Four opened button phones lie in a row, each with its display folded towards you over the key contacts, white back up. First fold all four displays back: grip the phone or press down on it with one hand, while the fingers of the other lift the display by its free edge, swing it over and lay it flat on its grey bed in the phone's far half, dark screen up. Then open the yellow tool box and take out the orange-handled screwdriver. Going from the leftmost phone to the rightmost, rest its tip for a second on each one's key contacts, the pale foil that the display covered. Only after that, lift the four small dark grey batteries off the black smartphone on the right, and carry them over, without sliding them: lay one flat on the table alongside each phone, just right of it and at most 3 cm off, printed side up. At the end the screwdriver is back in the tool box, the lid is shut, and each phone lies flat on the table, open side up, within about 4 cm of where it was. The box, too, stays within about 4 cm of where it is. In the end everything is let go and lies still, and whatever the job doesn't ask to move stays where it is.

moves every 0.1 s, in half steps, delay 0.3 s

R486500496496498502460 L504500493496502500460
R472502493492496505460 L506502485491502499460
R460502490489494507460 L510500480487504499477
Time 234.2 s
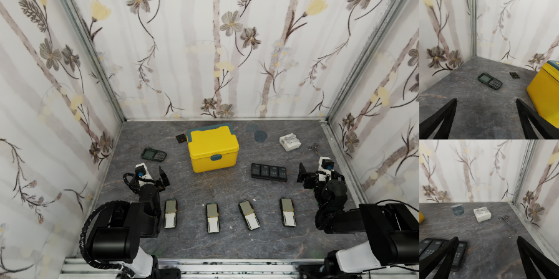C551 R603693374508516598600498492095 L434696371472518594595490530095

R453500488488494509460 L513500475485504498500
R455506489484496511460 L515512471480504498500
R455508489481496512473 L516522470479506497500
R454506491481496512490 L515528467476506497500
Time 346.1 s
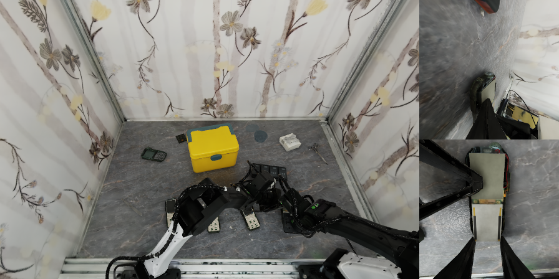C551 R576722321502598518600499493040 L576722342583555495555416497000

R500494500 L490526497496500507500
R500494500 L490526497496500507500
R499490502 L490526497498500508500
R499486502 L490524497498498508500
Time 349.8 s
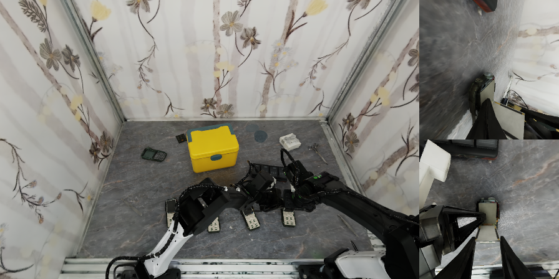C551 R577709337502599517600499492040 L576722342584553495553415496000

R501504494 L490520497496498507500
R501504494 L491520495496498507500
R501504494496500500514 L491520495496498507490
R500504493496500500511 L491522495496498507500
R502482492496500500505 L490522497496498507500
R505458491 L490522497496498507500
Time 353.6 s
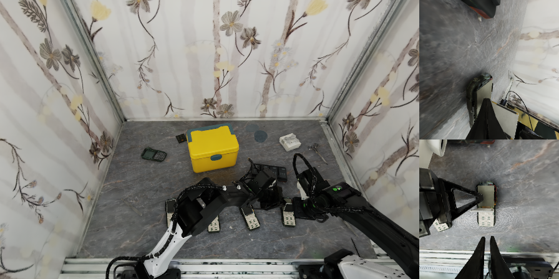C551 R580704327492598517599509492010 L576720343582558496558418499000

R484512504503500514500 L473454498
R484510504503500514500 L448452497
R485506510506502513500 L422474493
R487504511506502513500 L406500497496498507500
R490504508506502513500 L419524480495494509500
R492504509506502513500 L441532458494492506500
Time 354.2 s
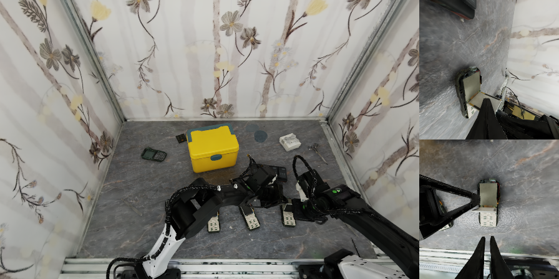C551 R578706326489598517599513492010 L574710342584555496555416496000

R495506509506502510500 L474524434498492503500
R495506509503500507500 L500514426499490502500
R494506510 L510504448501490498500
R496502511 L524506475501488498500
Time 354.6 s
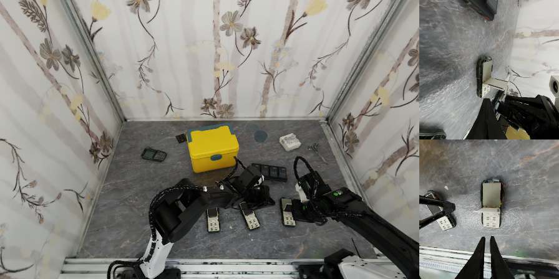C551 R577707326484597519598517492010 L561711338582557497557418500000

R497504510 L531512495500486500500
R498504508 L537520508499486502500
R499504506 L540528510498490503500
R499504506 L541534513497492505500
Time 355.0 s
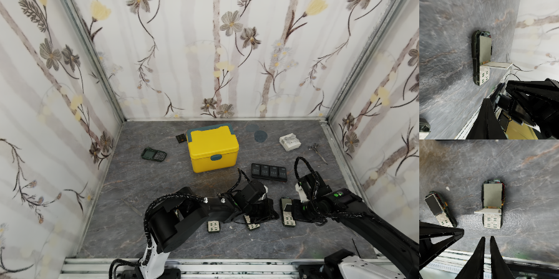C551 R577707327483597519598519492010 L563711327583556496556417499000

R501504503 L530544513496492507500
L519546511495492509500
L516546508495494509500
L516546508496494507500
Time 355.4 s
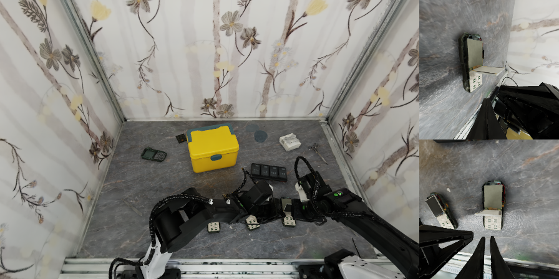C551 R577708327482596520598520491010 L569709328584554499554416499000

L518546506496494507500
L518546506496494507500
L512542507496494507500
L509536508496494507500
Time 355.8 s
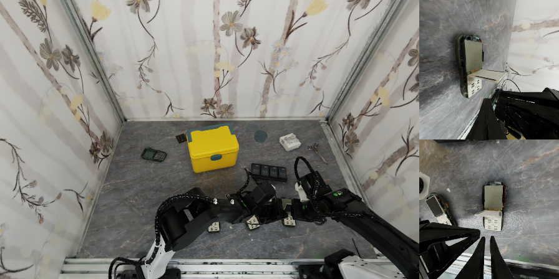C551 R577708328482596520598520492010 L572711328584555500555416499000

L505534508498494508500
L504534509498494508500
L501538505496494507500
L500540504496494507500
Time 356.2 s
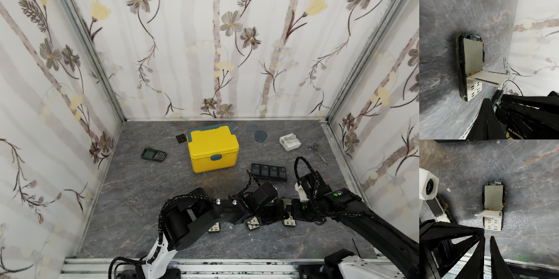C551 R577708328482596520598520492010 L573712328584555500555416500000

L498536503496496507500
L501520503
L502504504
L503496502
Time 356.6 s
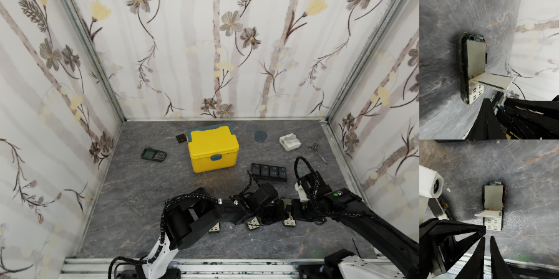C551 R577708328482596520598520492010 L574715328583556500556417501000

hold
hold
hold
R499500497 L501510498
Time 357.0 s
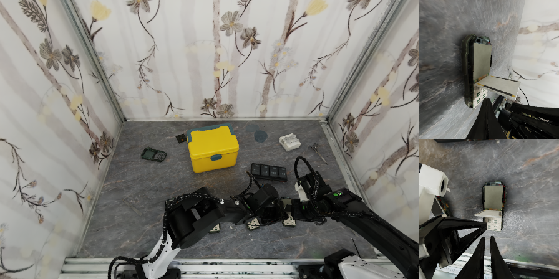C551 R577708328482596520598520492010 L574717329582557501557418502000

R499500497500498500500 L502520497500498500500
R499504497 L502534497
R500510500 L499546497
R500512500 L494544499
R498512503 L488540500
R496508507 L488528500
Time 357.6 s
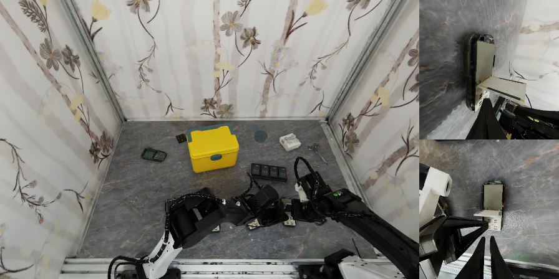C551 R577708327482596519598520492010 L575719328582557501557418502000

R497506510 L485528498
R496504511 L483528497497500505500
R497504512 L481528496496500507500
R496504514 L481528496496500507500
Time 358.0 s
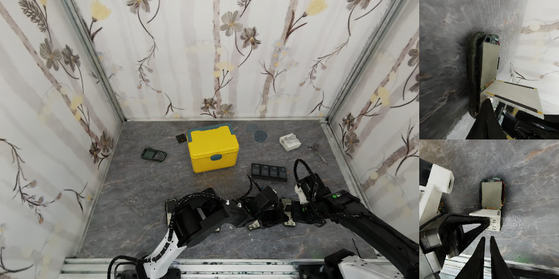C551 R577710326482597519598519492010 L576722329584555501555416501000

R498502515 L481528496498498508500
R498500522 L482528494498500508500
R498498527 L484528495498500508500
R496494537 L484526495495500509500
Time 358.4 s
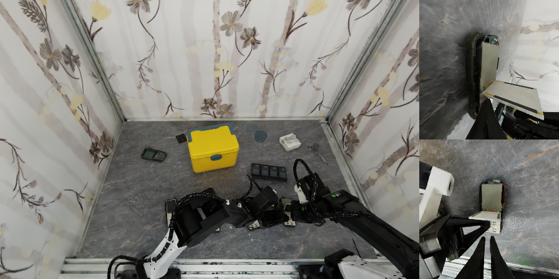C551 R577711327482597519598519492010 L576722329584554502554416501000

R494490545505498503500 L485526494495500509500
R493486554509498505500 L485526494497500510500
R491488558510498503500 L485526494497500510500
R494492557510496503500 L487524495497500510500
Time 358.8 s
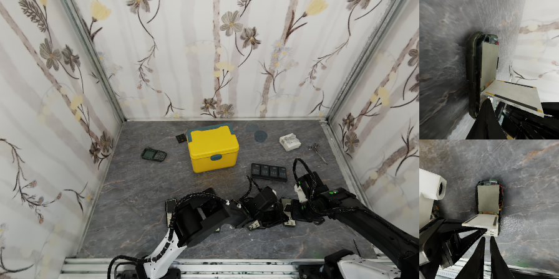C551 R578713329483597516598518491010 L576722328585553502553415501000

R496496558508496502500 L487522495495500509500
R498506557508498502500 L489522496495500509500
R501514557508498502500 L490520494496500507500
R499522553510496503500 L490520494498500508500
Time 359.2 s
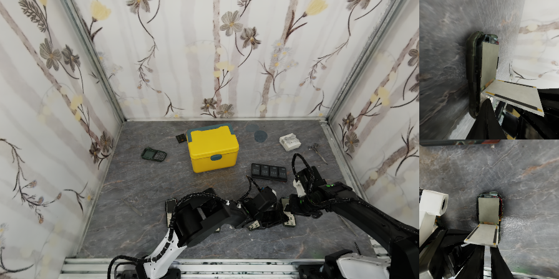C551 R578714334483597517598519491010 L576722328585553502553415500000

R500528551510496503500 L489520496498500508500
R497532545510496503500 L490520494496500507500
R496538535508496502500 L490520494496500507500
R494532522507498504500 L490518494496500507500
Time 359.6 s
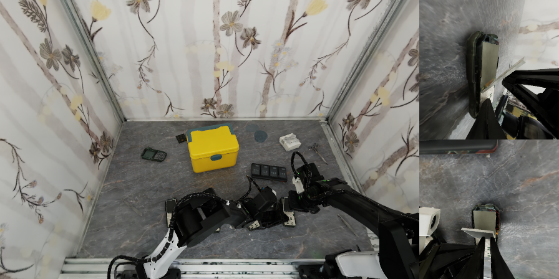C551 R580718340483597516598518491010 L576722328585553502553415500000

R494526518505498503500 L490518494496500507500
R497530510 L490520494496500507500
R499532506 L490520494496500507500
R501528503 L498494496496500507500
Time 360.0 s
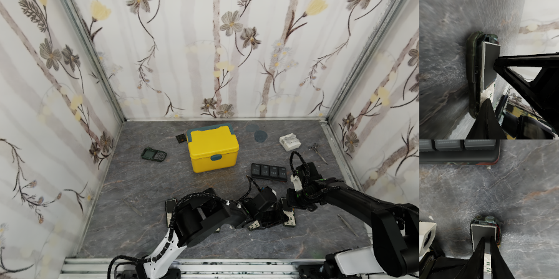C551 R580721344482596519598520492010 L576722328585553502553415500000

R500524500 L505470499496500507500
R501498498 L504470500496500507500
R502476497 L504472500
R502472497 L504472500
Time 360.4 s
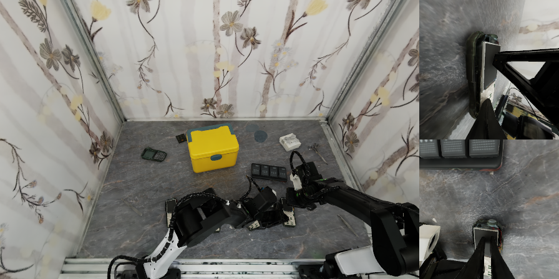C551 R579721345480596521597522492010 L576722328584554502554416501000

R501458498 L505472499
R499448502 L506472501
R498446503 L506472501
R498454503 L508472502
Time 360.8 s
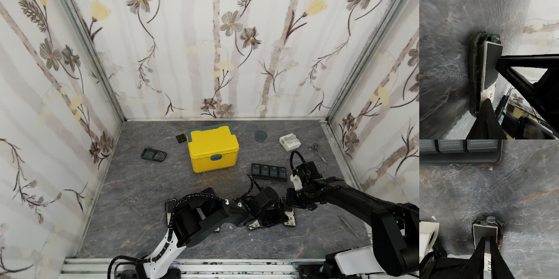C551 R579720344481596518597521492010 L575722328582557501557418502000

R498466496 L510474503503500495500
R498472492 L512474507504500493500
R495472492 L512474507505500491500
R494472494 L512474507505500491500
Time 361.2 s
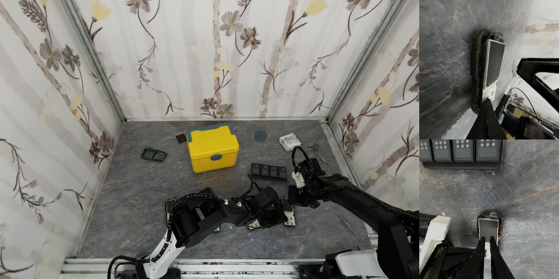C551 R579714344481596519597521492010 L574722328581559500559419503000

R492472493 L512476507505500491500
R491474495 L512476507505500491500
R492476498 L512478507504500493500
R495482501 L510478506504500493500
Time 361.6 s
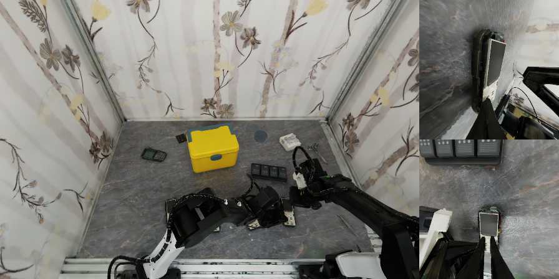C551 R579712341481596518597521492010 L574722328580560500559420504000

R497484505 L512478507504500493500
R498484508 L510480506504500493500
R497484510 L510480506504500493500
R497484510 L510480506504500493500
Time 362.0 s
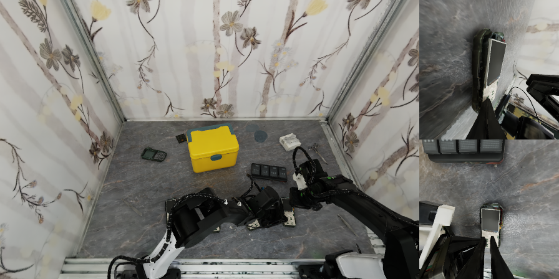C551 R579711340480596518597521493010 L574722328580560500560420504000

R497486510 L510480506504500493500
R498490508 L510480506504500493500
R500494504 L511482504504500493500
L510482503504500493500
